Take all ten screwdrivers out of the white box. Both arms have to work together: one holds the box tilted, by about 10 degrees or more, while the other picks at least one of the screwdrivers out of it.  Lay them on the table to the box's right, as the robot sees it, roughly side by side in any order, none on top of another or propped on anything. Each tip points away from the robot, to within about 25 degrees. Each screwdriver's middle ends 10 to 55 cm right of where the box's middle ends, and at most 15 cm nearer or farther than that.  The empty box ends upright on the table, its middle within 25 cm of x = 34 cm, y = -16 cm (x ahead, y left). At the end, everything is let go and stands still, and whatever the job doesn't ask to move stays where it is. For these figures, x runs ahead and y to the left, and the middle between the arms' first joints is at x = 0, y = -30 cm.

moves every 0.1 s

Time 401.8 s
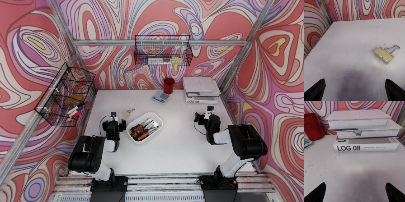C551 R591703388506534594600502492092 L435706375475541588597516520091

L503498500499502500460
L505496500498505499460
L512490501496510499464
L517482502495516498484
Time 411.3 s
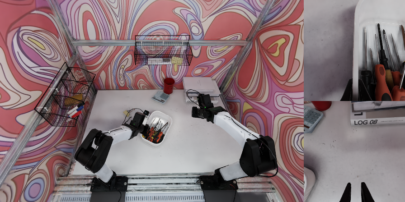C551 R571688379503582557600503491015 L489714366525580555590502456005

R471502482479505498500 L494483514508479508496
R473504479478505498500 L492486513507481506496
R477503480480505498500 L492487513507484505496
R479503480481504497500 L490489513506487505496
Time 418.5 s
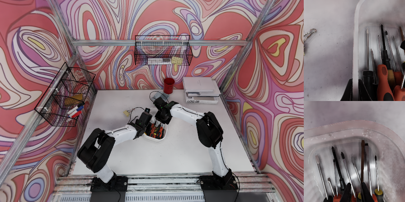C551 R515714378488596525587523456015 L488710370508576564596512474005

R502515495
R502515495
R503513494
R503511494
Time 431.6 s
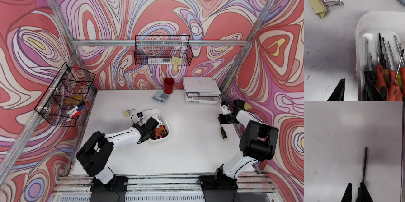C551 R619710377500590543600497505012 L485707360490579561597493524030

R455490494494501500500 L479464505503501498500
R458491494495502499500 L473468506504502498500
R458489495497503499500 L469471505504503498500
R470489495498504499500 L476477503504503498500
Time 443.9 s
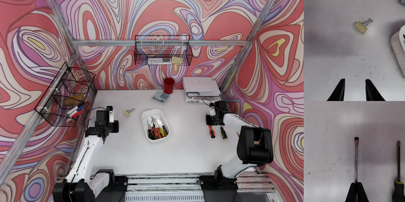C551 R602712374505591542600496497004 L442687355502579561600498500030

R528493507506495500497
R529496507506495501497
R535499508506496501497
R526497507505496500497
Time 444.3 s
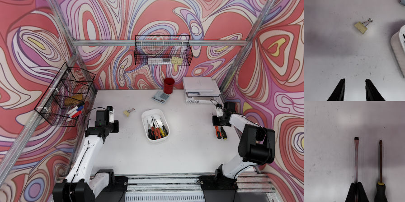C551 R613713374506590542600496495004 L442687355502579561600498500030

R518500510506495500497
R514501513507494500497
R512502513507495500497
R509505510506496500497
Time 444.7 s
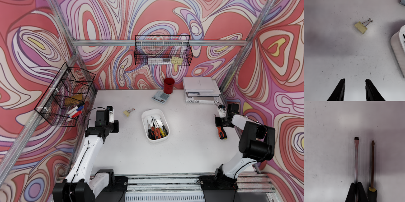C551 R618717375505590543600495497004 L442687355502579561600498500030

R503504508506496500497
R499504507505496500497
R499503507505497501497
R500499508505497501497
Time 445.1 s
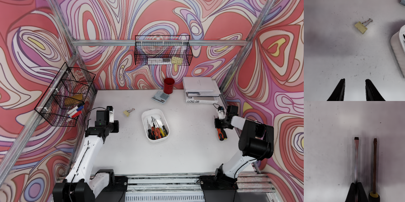C551 R618721374505590544600495498004 L442687355502579561600498500030

R500498507504497501497
R500498505503497501497
R499499503502498501497
R498501501501498502497
R498502501501498502497
R498501501501498501497
R498501501501498502497
R498501501501498502497
R498501501501498502497
R498501501501498502497
R498501501501498501497
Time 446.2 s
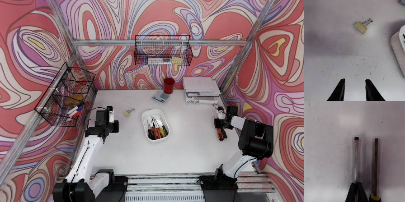C551 R618722374505590544600496498004 L442687355502579561600498500030

R498501501
R499501501
hold
hold
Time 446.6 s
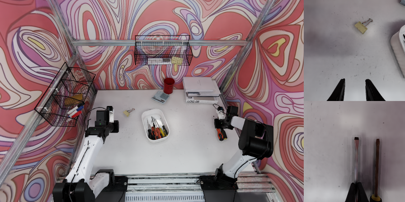C551 R618722374503590544600496500004 L442687355502579561600498500030

hold
hold
hold
hold
hold
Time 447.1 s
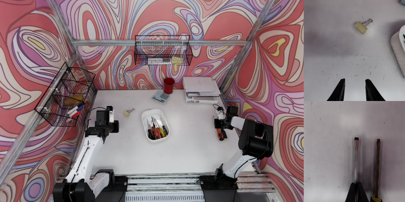C551 R618722375503590544600497500004 L442687355502579561600498500030

R500499500501500500515
R500499500501500500515
R500490500500500500511
R502478502
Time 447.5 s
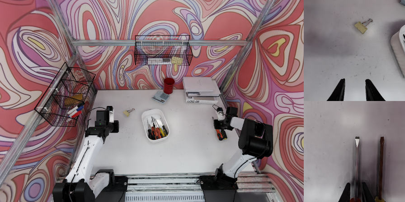C551 R617724374502590544600498501017 L442687355502579561600498500030

R495463502
R488448503
R475449502501499498500
R464458499
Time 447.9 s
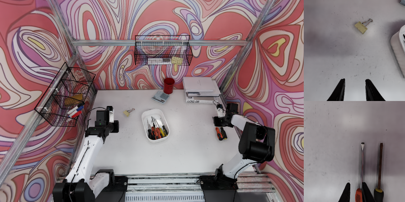C551 R612714375500589545600498504017 L442687355502579561600498500030

R460472494497500499500
R462481490496502499500
R464483491497503498500
R463481493498504497500
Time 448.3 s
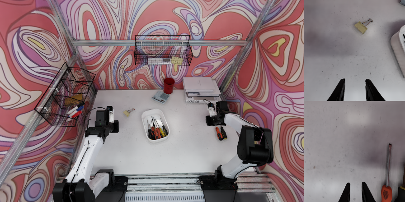C551 R597712374497591541600499509017 L442687355502579561600498500030

R474482495499505497500
R475482495499505497500
R473480496500505497500
R467478497501504497500
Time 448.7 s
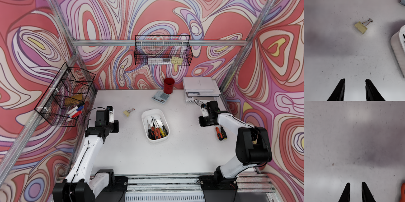C551 R585712371497593537599499511017 L442687355502579561600498500030

R473477500502504497500
R475477500502505497500
R473477500502505497500
R467478500501504497500
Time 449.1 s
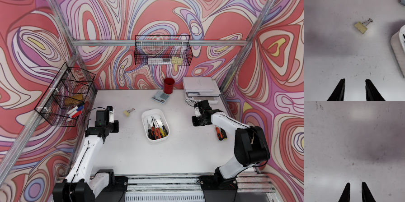C551 R573709371496593537599499513017 L442687355502579561600498500030

R473481499501504497500
R475485499500505497500
R474488497498505496500
R468488498498504496500
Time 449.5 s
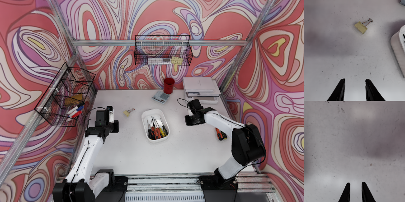C551 R561707370495594535599500515017 L442687355502579561600498500030

R474487498500503496500
R475486497500504496500
R474486497499504496500
R467485499499504496500
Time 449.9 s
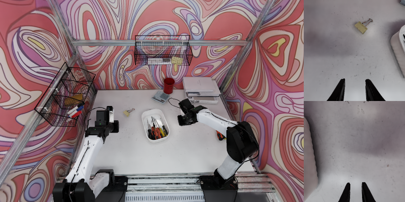C551 R549706370495594533599500517017 L442687355502579561600498500030

R474487498500504497500
R475488496500504496500
R474487496500504496500
R467486499500503496500
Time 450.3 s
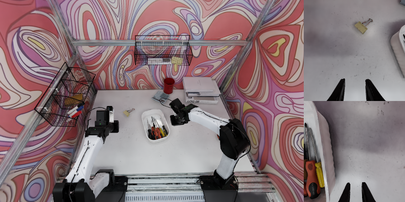C551 R537705369494595531598500518017 L442687355502579561600498500030

R474487498500503496500
R475488497500503496500
R475489497500504495500
R468488499501504495500
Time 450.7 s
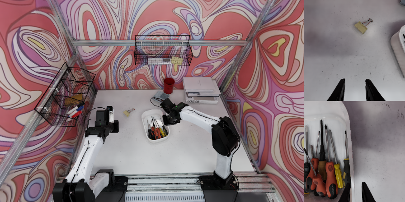C551 R525704368494595529598500520017 L442687355502579561600498500030

R476489498501504495500
R479491496501504496500
R484492498501505495500
R483491501502505496500
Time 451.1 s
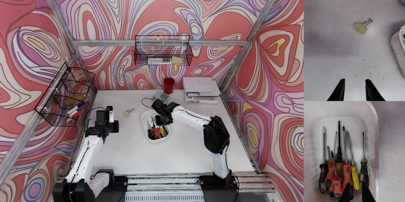C551 R514704368494596528598501520017 L442687355502579561600498500030

R486492502503504496500
R489491499502504495500
R493490499503503495500
R495490501503504496500
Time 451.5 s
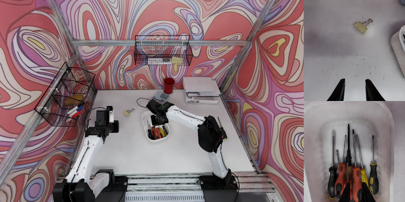C551 R508705368494596528598500520017 L442687355502579561600498500030

R498491500503504496500
R498491501503504496500
R497491501503503496500
R497490501503503496500
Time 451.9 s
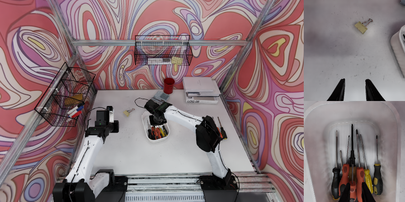C551 R506705368494596527598500519017 L442687355502579561600498500030

R498490501503503496500
R501490501503503496500
R504490501503503496500
R506490501503503496500
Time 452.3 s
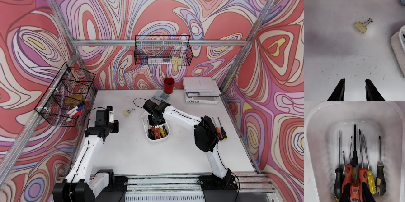C551 R504705368495596527598500519017 L442687355502579561600498500030

R506490501504503496500
R504491501503502496500
R503494500502501497500
R502495501
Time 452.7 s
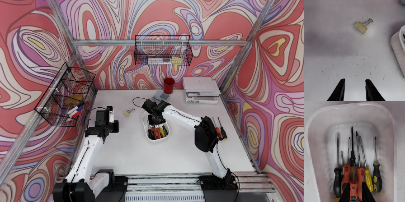C551 R505703368498595530598497517017 L442687355502579561600498500030

R502500500
R502501500
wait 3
R498505497500501501500
R495508495
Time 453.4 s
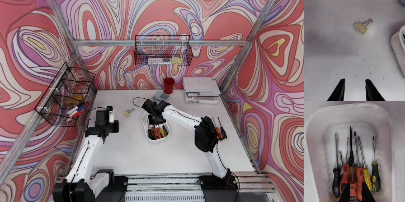C551 R506703368499595530599496516017 L442687355502579561600498500030

R495516494
R494519494500501501500
R495520496
R495517499
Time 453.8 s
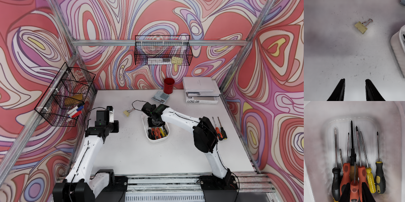C551 R505707366500596529599496516017 L442687355502579561600498500030

R496516501
R497516501
R498516500
R498514500
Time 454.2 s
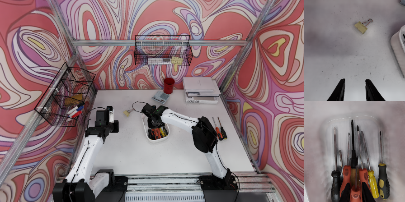C551 R505710366499595530599496515017 L442687355502579561600498500030

R498514499
R498514500
R499514499
R499511499
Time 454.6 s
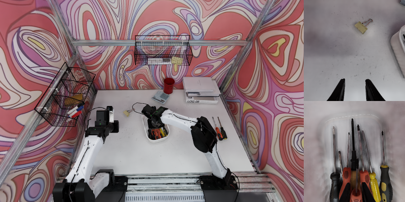C551 R504713366499595530599497515017 L442687355502579561600498500030

R499509499
R499507499
R499507499
R500507498
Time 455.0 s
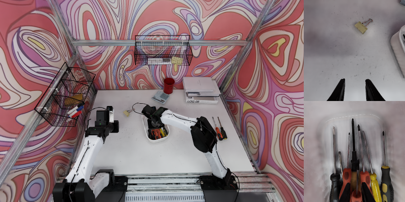C551 R504713366498595530599497515017 L442687355502579561600498500030

R500506498
R500504499
hold
hold
